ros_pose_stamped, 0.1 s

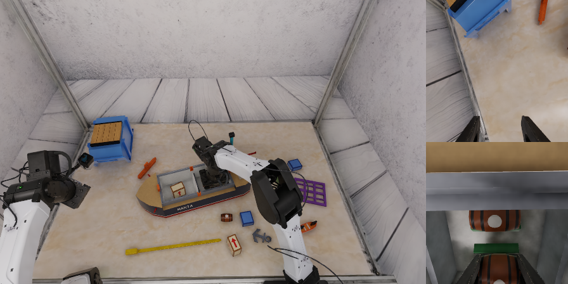R 367 -57 44, 14 4 -99, 25 -97 0, 41. L 261 372 201, 53 14 -84, -33 -87 -36, 44. Camera -136 -49 865, 66 -1 -75, -2 -100 -1
right_pose: {position: {x: 0.3667, y: -0.0570, z: 0.0437}, orientation: {x: -0.989, y: -0.127, z: -0.074, w: 0.008}}
right_gripper: {position: 0.0415}
left_pose: {position: {x: 0.2611, y: 0.3717, z: 0.2012}, orientation: {x: -0.934, y: 0.215, z: -0.254, w: 0.133}}
left_gripper: {position: 0.0436}

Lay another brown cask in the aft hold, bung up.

right_pose: {position: {x: 0.3647, y: -0.0557, z: 0.0458}, orientation: {x: -0.989, y: -0.129, z: -0.074, w: 0.011}}
right_gripper: {position: 0.0311}
left_pose: {position: {x: 0.2613, y: 0.3717, z: 0.2013}, orientation: {x: -0.933, y: 0.215, z: -0.254, w: 0.133}}
left_gripper: {position: 0.0433}
